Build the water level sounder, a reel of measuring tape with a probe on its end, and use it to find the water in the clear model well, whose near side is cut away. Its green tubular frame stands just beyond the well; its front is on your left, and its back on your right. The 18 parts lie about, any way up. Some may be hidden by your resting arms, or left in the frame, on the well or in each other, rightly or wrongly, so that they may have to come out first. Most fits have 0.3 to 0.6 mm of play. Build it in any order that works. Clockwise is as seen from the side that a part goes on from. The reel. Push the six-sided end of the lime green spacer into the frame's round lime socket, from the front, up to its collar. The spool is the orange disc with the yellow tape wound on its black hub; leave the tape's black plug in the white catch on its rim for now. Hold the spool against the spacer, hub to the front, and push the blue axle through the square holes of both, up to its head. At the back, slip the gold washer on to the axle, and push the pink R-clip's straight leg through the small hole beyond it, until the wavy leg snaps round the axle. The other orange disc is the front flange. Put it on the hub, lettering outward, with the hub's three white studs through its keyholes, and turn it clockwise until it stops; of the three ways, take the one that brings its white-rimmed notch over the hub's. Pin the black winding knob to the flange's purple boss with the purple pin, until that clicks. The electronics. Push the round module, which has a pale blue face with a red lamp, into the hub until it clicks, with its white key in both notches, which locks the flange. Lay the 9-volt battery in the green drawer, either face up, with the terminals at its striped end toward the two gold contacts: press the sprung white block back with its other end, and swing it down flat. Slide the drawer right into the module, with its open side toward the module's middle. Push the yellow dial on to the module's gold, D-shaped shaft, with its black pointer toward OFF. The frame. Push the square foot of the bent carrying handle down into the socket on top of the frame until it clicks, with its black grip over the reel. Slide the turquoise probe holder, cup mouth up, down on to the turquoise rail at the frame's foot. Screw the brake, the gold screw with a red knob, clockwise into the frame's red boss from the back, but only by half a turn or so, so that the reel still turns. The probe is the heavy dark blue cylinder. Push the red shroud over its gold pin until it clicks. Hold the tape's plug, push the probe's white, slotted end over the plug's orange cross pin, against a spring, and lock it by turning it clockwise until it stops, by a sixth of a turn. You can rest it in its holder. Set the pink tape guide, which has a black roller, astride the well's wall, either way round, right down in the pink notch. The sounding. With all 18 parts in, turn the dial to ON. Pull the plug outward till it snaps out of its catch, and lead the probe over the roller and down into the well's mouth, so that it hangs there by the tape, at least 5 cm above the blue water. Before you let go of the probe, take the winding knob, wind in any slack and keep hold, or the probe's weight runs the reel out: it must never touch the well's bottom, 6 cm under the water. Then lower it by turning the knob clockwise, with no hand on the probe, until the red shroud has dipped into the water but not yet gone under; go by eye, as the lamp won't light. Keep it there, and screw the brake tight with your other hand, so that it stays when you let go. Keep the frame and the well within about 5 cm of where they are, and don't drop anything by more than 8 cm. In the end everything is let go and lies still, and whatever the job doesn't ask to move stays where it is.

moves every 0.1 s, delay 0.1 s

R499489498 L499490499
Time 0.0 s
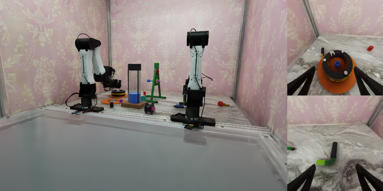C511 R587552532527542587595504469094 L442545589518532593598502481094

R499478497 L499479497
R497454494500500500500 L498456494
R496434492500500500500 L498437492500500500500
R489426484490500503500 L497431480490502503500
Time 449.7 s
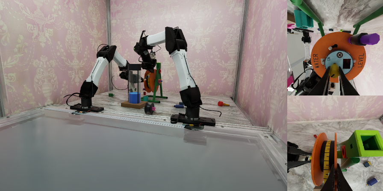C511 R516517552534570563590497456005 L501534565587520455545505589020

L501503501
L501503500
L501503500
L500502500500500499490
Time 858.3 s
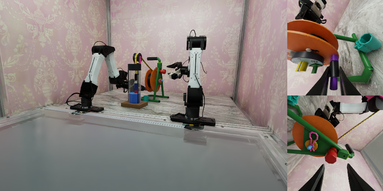C511 R542512552414501551480407468052 L500548564598517488479587456023

R499513500497499500500 L500499498
R500510500497499501500 L500499498
R500507499 L500499498
R499503498 L500499498
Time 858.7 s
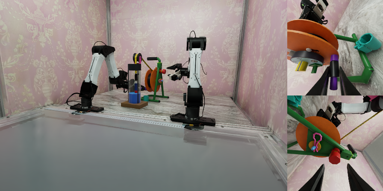C511 R542516553414502551480407470052 L500548564598517488479587456023

R498500497 L500499498
R499499497 L500499498
R499499497 L500499498
R499500498 L500499498
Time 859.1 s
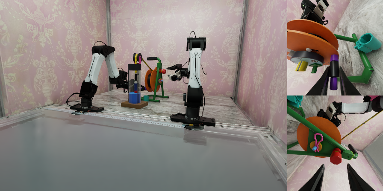C511 R542516553414502551480407470052 L500548564598517488479587456023

R499501498 L500499498
L500499498
hold
hold
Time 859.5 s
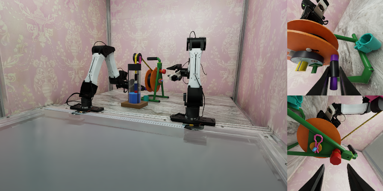C511 R542516553414502551481406471052 L500548564598517488479587456023

hold
R496500505501500499494
R492500510501500499494
R494500510
R492500513
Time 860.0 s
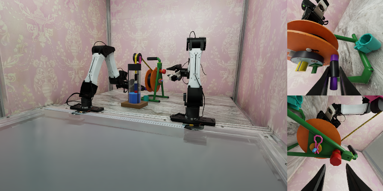C511 R541516553413502550481406471046 L500548563598517488479587456023

R493499514
R493498515502502499500
R494498514502502499500
R495498513502503500500
